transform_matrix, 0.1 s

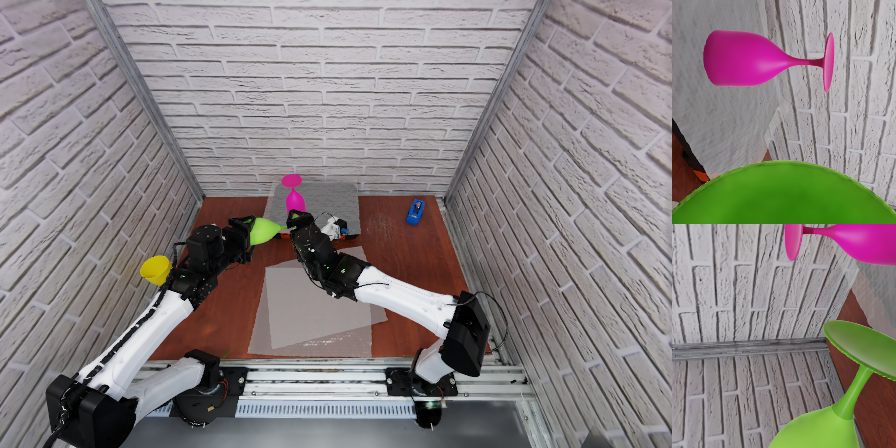R 327 53 328, 88 42 -24, -20 -13 -97, 84. L 348 195 275, 89 -30 -34, 31 -15 94, 81. Camera -123 -50 891, 63 -1 -78, 0 -100 1
right matrix: 0.441 -0.198 0.875 0.327 -0.897 -0.133 0.422 0.053 0.033 -0.971 -0.236 0.328; gripper: 0.084
left matrix: 0.330 0.307 0.893 0.348 0.943 -0.151 -0.297 0.195 0.044 0.940 -0.339 0.275; gripper: 0.081

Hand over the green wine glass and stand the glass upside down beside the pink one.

right matrix: 0.401 -0.247 0.882 0.315 -0.916 -0.095 0.389 0.038 -0.012 -0.964 -0.264 0.327; gripper: 0.085
left matrix: 0.340 0.271 0.900 0.349 0.927 0.065 -0.370 0.170 -0.159 0.960 -0.229 0.300; gripper: 0.075
